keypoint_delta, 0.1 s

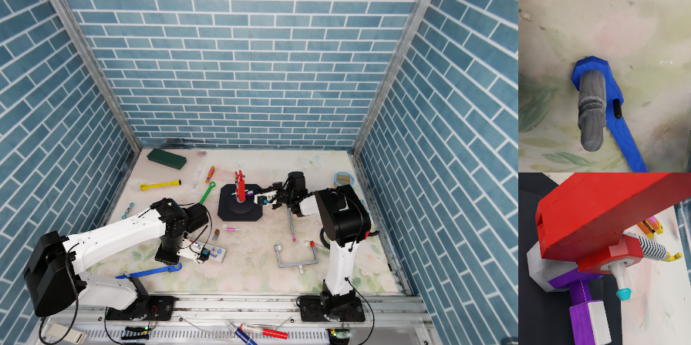R 12 780 561, -83 37 42, -1 -76 65, 15. L -278 752 282, -29 96 -4, -11 -8 -99, 40. Camera 861, 1 76 65, 100 -1 0

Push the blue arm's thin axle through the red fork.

R500500500500504497500497503 L497506504525509501530506510
